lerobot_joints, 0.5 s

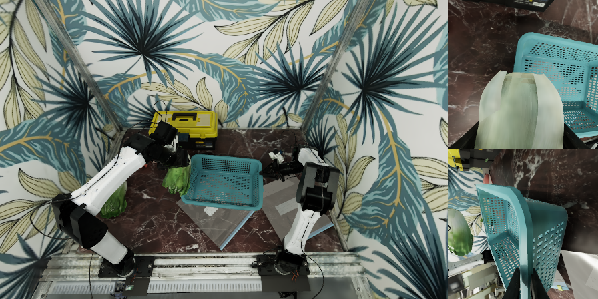R joints -16 115 82 -73 -59 -18, 355 -256 112, 9 86 -51, -7 -50 -86, 13. L joints -28 94 95 -64 4 -31, 340 109 217, 33 -26 -91, -2 -96 27, 73. Camera -109 -63 883, 62 -2 -79, -1 -100 1
{"right_j1.pos": -15.9, "right_j2.pos": 114.8, "right_j3.pos": 81.9, "right_j4.pos": -72.9, "right_j5.pos": -58.5, "right_j6.pos": -18.5, "right_grip.pos": 14, "left_j1.pos": -28.4, "left_j2.pos": 94.5, "left_j3.pos": 94.7, "left_j4.pos": -64.5, "left_j5.pos": 3.8, "left_j6.pos": -31.4, "left_grip.pos": 77}

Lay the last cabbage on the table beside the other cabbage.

{"right_j1.pos": -15.9, "right_j2.pos": 114.8, "right_j3.pos": 81.9, "right_j4.pos": -72.9, "right_j5.pos": -58.5, "right_j6.pos": -18.5, "right_grip.pos": 6, "left_j1.pos": -4.5, "left_j2.pos": 83.0, "left_j3.pos": 74.7, "left_j4.pos": -62.8, "left_j5.pos": 8.1, "left_j6.pos": -6.5, "left_grip.pos": 66}
